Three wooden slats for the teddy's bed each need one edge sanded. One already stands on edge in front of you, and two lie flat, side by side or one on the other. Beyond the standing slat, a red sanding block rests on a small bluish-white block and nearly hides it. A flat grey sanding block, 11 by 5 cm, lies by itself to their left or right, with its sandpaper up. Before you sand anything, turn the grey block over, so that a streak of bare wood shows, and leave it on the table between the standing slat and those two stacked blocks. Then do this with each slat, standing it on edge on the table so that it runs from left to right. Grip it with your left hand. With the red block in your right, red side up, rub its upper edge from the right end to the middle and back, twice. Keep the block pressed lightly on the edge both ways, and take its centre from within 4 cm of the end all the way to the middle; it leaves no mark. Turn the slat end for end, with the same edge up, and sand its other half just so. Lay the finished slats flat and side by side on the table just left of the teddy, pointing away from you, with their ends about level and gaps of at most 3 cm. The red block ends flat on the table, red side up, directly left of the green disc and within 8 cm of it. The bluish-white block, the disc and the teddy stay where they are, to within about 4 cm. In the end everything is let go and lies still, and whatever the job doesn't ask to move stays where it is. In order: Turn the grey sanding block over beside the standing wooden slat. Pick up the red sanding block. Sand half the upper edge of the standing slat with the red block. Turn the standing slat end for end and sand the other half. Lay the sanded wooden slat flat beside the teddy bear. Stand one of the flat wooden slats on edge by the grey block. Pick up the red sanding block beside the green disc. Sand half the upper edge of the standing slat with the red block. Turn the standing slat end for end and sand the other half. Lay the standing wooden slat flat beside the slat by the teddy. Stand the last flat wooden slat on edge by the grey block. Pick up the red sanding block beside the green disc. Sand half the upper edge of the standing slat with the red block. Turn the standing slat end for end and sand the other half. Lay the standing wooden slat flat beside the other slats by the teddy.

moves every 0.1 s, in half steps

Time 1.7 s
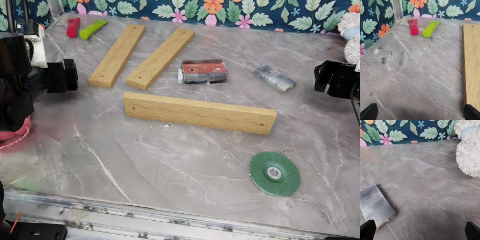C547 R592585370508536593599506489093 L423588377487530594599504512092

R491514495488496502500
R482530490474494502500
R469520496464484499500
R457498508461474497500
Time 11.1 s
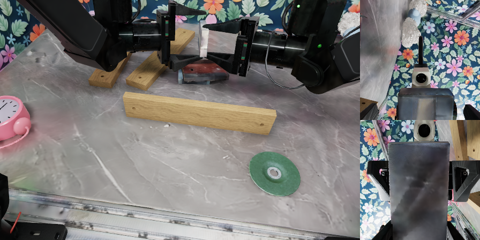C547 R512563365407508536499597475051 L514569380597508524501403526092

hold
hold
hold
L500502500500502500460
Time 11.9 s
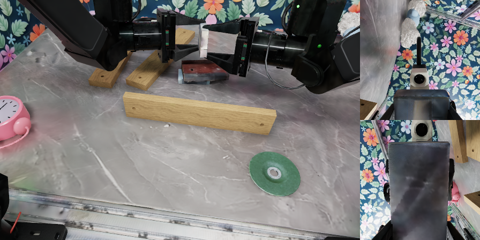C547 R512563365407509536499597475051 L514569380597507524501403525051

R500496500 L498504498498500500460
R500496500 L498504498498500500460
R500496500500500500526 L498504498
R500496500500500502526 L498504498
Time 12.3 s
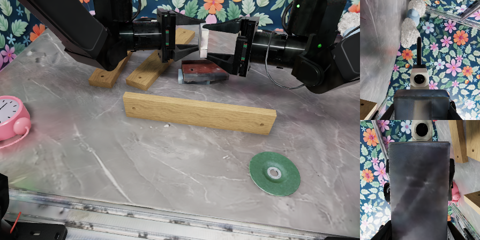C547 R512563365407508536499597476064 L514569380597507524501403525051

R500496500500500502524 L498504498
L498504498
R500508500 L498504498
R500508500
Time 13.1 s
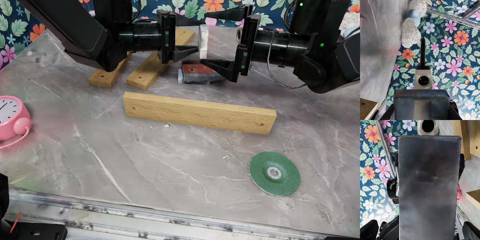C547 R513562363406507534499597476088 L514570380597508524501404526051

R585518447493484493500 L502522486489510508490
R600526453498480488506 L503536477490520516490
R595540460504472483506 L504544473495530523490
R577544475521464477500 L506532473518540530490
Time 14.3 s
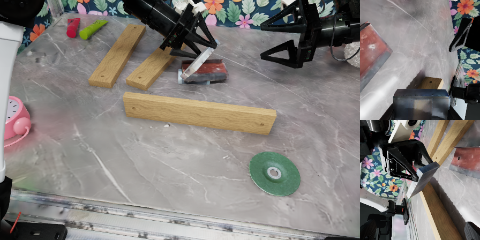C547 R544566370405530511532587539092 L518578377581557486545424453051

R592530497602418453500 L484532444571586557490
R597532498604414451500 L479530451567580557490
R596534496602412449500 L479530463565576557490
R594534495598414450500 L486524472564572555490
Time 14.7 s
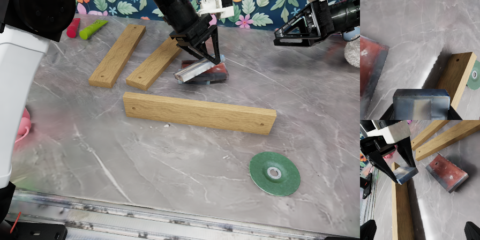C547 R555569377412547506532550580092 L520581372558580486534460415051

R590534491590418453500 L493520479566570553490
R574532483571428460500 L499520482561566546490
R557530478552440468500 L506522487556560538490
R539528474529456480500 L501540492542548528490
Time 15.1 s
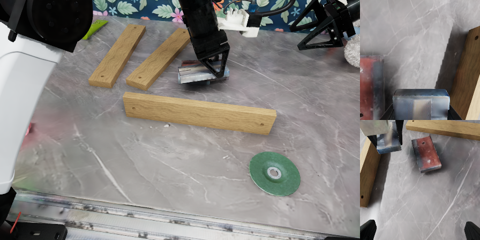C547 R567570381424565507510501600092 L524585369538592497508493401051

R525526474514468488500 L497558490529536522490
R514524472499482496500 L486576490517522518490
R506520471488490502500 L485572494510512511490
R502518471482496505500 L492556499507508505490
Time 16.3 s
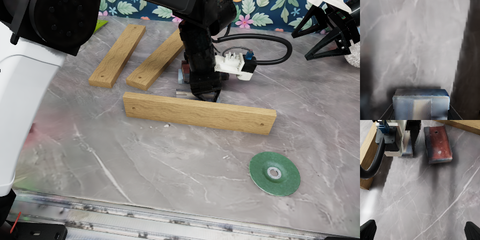C547 R569574378426568500498498600092 L522604367530595501497502400051

L493498491497504505490
L495498493
L497498494
L497496496
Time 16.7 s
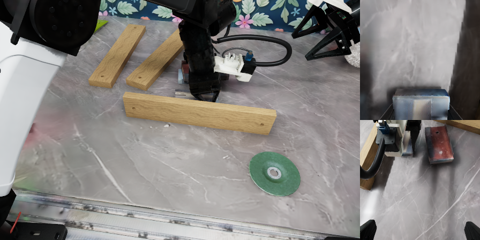C547 R569573377426568499498499600092 L521604366529596500496501400051

hold
hold
hold
hold
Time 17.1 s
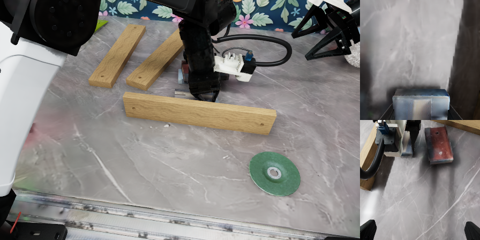C547 R569573377426567499498499600092 L521604366528596499495501400051

hold
L504506501
L505510503
L502514502
L502516500
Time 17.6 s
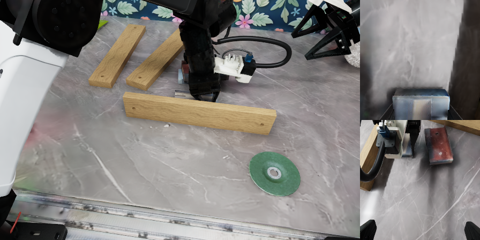C547 R569573377426567500498499600092 L521605366528596499495500400051

L500512500500498500518
L500512500500498500518
L498512498500498500517
L498512498
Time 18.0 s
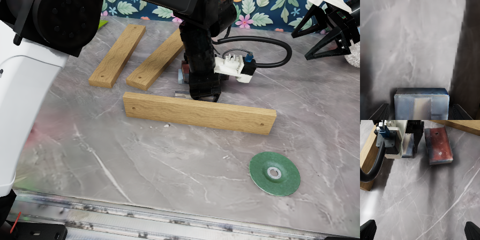C547 R569573377426567500498499600092 L522605366528596499495501400067

L497512496
L497512494
L495512495
L488494486493500505500
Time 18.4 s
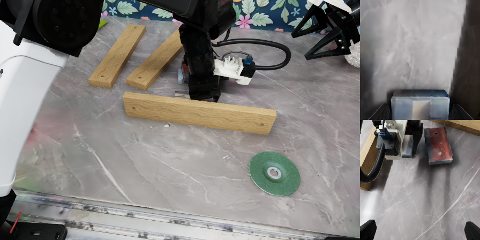C547 R569573378426567500498498600092 L521606366528596499495501400068

L479476477489500510500
L492428487492500501500
L510382499499500492500
L505352505504504473500
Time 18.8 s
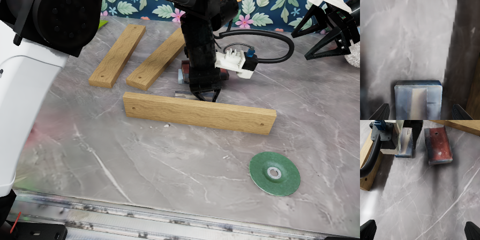C547 R569573378426567500498498600092 L522599366527596498495500400068

L488346502505506461500
R490504512504500499500 L421378471495512452494
R479508523510500499500 L363412457490514447494
R446516532510498501500 L319452449488514445500
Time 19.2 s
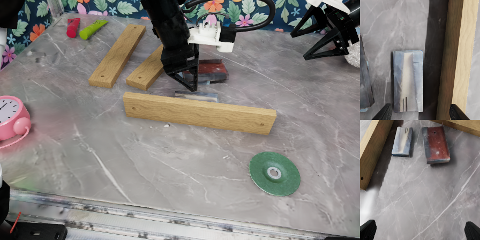C547 R569574379426568502498496600092 L506586360543590493494495400063

R410522535508496501500 L318468455494516442500
R374526536504494501500 L344476470507520447500
R358532538500496502500 L366480479513522452500
R356534541496498503500 L413478484517522463500
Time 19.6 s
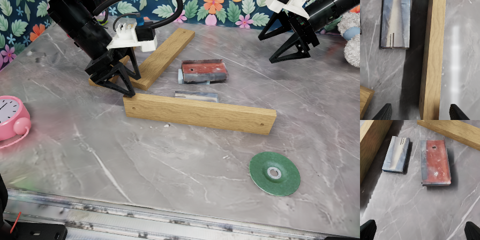C547 R549580383426567497491495599092 L476588358560580491493494400063

R361536542494500503500 L445478482516520471500
R371528543496502501500 L481472480513516480500
R379518544500502502500 L501470480508512485500
R408504537 L508468485504508487500
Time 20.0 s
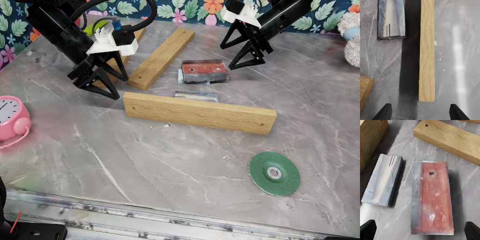C547 R528587386426567491487499599092 L470588357563577491486500401063

R434498532502506502500 L506468487502504488500
R467492525502506500500 L506470487500502488500
R487490522504506499500 L507470489501502490500
R492488517504504499500 L503474492501500492500
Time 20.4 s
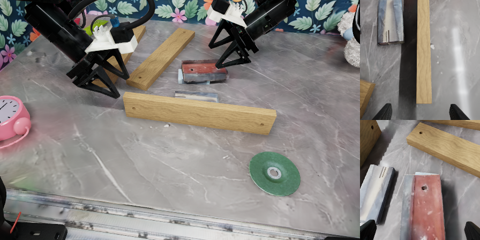C547 R523588388426566492488500599092 L471586356565575490484501401063

R493490511 L501482494
R495490511 L500492498
R495490511
R495492511
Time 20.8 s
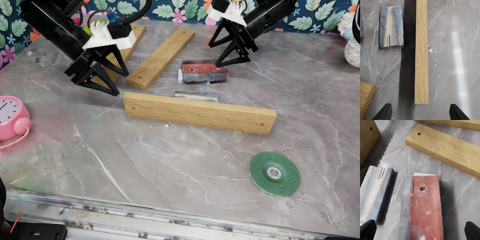C547 R522587389425566492489499599092 L471584355567573491485502401063

R495494509
R496500503
R498504500
R500504500
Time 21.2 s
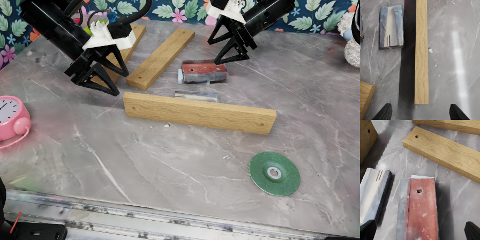C547 R522586390425566494490498599092 L471584355567573491485502401063

R502504500
hold
hold
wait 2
R495506511508502503500 L508512517508500499500
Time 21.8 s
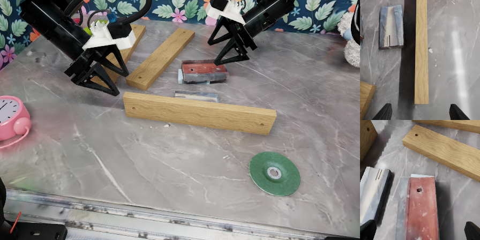C547 R522587390426567494490498599092 L472584355567573491485502401063

R489512522517502504500 L519520532518500497500
R483534510510504503500 L531540522516500498500
R477540497506504501500 L542554508508498499500
R474544488500502500500 L546562493500500500500
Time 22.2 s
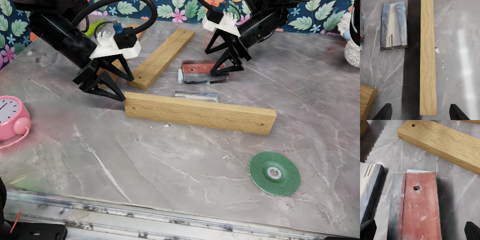C547 R520595389426567495491498600092 L475590356568573494485506401063

R474536486498502500500 L541562490494500501500
R479520495 L527554492492498501500
R487520496498502502500 L519546491492498501500
R495512497 L514530496
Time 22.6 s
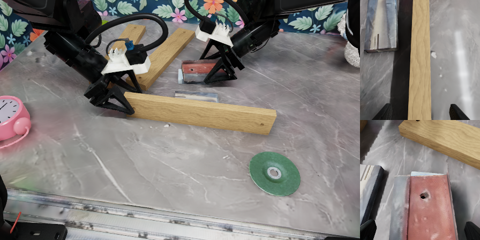C547 R517599388426567494491499600092 L478596353568573492486503401063

R498506498 L510518501
R499506496 L508514501
R499506494 L508514499
R501506494 L508514497
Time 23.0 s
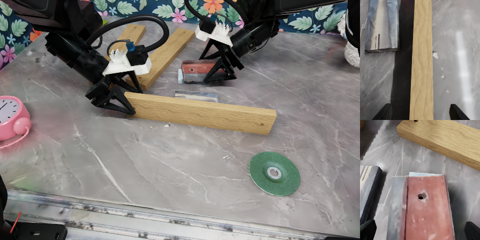C547 R517600388426567495492498600092 L478597354568573493486503401063

R501506494 L508514497
R499504496 L506512497
L504508497
hold
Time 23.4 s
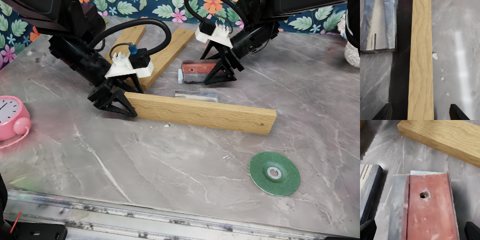C547 R517600388426567494492499600092 L479598354568573492485502401063

hold
hold
hold
R500500498500500500460 L500500500500500502460
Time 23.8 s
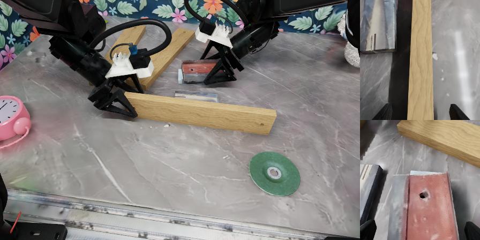C547 R517600388426567494492499600084 L479598353568573492485502401053

R500500498500500500460 L500500500500500502460
R500500498500500500460 L500500500500500502460
R500498498500500500460 L498500502500500502477
R500498498500500500460 L498500500500500502482
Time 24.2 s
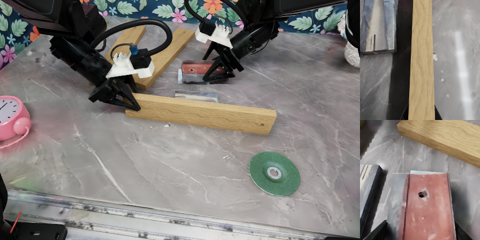C547 R517600388426567494492499600062 L480598353568573491485502401019

R500498498500500500460 L498500500500500502482
L498500500500500500482
R503486493498500498490 L495494495496500503490
R505472489493500497490 L492490489492500503490
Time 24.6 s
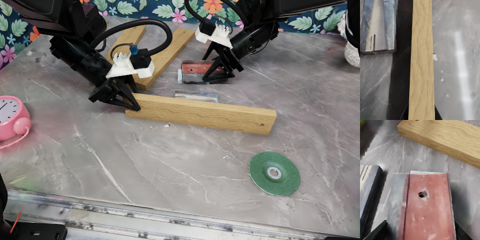C547 R517600388425566494492499600062 L480599353568573491486501401019

R504438487500500498490 L478484485490500503490
R504404485506500499490 L462476485492502503490
R508376473518502501490 L436476489496504501490
R511358462529506504490 L414478494
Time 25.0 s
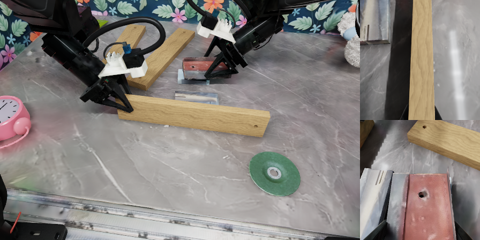C547 R518593382426567493492501600062 L474598351566574488486496401019

R517376451531520504490 L412478505506506497490
R518402459533536503490 L421480511512508496490
R520438471525558503490 L447486510511510494490
R519454489519578503490 L469492507509510495490
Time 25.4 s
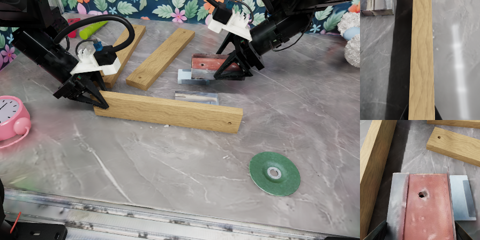C547 R522585367428569508508497600062 L462597353565575491486500401019

R517458506517592504490 L486498502505508493490
R518454516517600508490 L496504499501506494490
R521450519520606509490 L497504496501504496490
R527450520520608509490 L497504494501504496490
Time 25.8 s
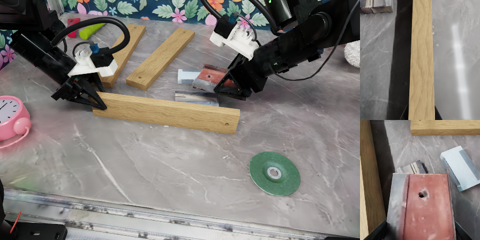C547 R524587358440572535548497588062 L461599354566574490485501401019

R531450518520610509490 L497502494
R535450515521610509490 L497502494
R540454508523610509490 L497502494
R543456502523608507490 L497502494
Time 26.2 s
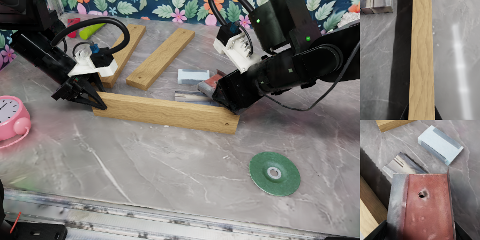C547 R525588352464573557580493559062 L461599354566574490484501401019

R548458495523608505490 L497502494
R551462489523606503490 L497502494
R556462482522604499490 L497502494
R552460482522602497490 L497502494
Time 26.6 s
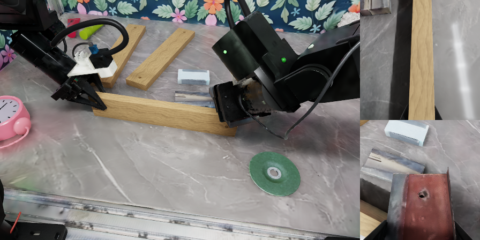C547 R528588345493573569597489521062 L461599353567574490482503402019

R544456484522602499490 L497502496
R540456480522602501490 L497502496
R530456486525598508490 L499502496
R523454491528592514490 L499502496
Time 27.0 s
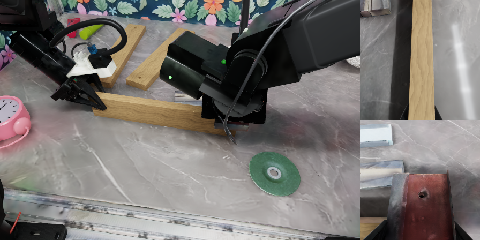C547 R527587341522571566597491477062 L461598353567573490482503402019

R522458499530574514490 L499502496
R521460503528556510490 L499502496
R523464507523536503490 L499502496
R518466512520520499490 L499502496
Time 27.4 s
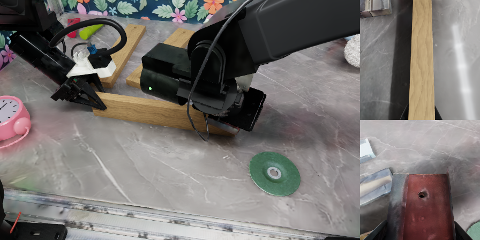C547 R527586340534570562588500452062 L461598353568573490482503402019

R514466514518510495490 L499502496
R508468515517504493490 L499502496
R507468517515502494490 L499502496
R505468518515500492490
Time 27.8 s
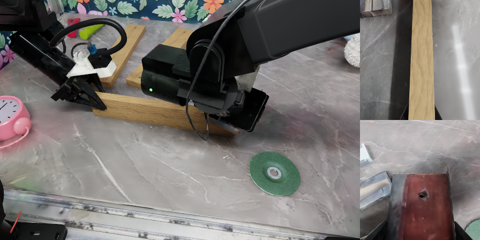C547 R528585340537569562585502448062 L461598353568573490482503402019

R504472516513500492490 L499502496
R504478514511500494490 L497502496
R505488507507500495490 L497502496
R503496504
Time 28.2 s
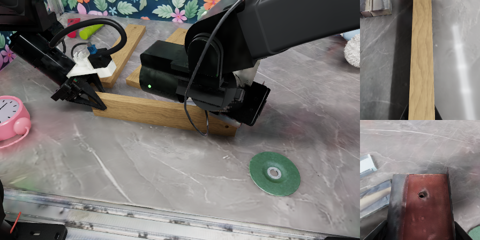C547 R529582341538565566585502448062 L461598353568573490482503402019

hold
hold
L499502496
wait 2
R498512500
R498524502
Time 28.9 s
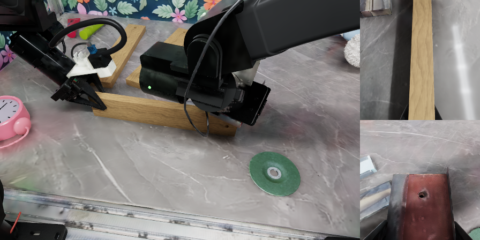C547 R529582342539564566585501448062 L461598353568573490483503402019

R498532502
R500538500
R502536500
R502532500
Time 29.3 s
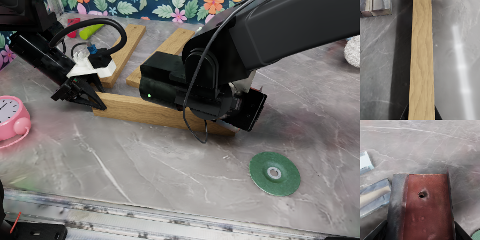C547 R529585342539564566585501448062 L461598353568573490483503402019

R502526500
R502526500
R503530495494500501490
R503534490490500501490
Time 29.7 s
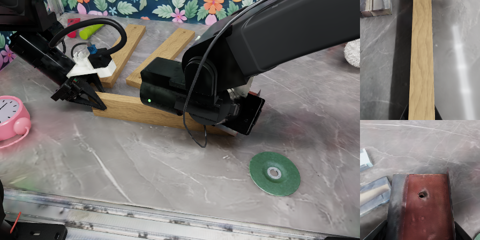C547 R528588342539564566585502448062 L461598353568573490483503402019

R491528493493500511490
R477522495495498523490
R458518500498498527490
R440514503498500529490
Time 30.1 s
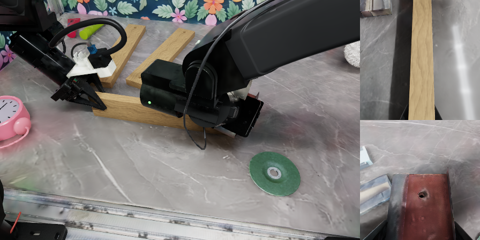C547 R528589342538565566585503448062 L461598353568573490483503402019

R420514505498500527490
R404514508497500523490
R408518505494500517490
R420520503493502511490
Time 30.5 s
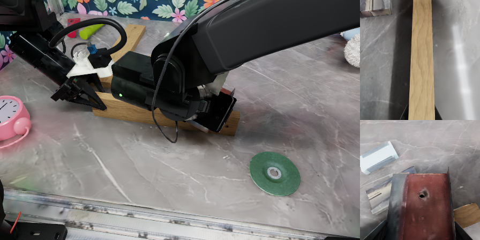C547 R514588345532566568585512449062 L461598353568573490483503402019

R423520501491502509490
R421522501491502507490
R421522499491502505490
R423522499491502505490
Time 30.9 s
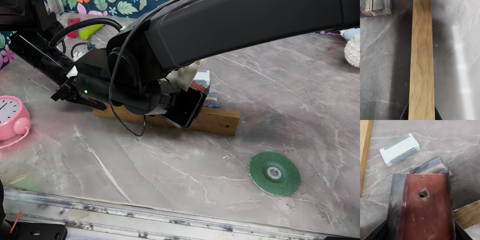C547 R500588347531566569585513449062 L461598353568573490483503402019

R427524498490494503490
R431524498490486501490
R433524497492472499490
R429522498492460499490
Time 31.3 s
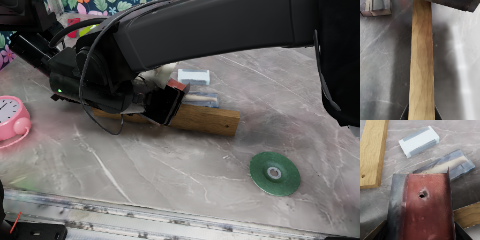C547 R491588348526565571589512456062 L461598353568573490483503402019

R437520499494448499490
R443520498496438499490
R452518501493452507490
R454516505492468513490
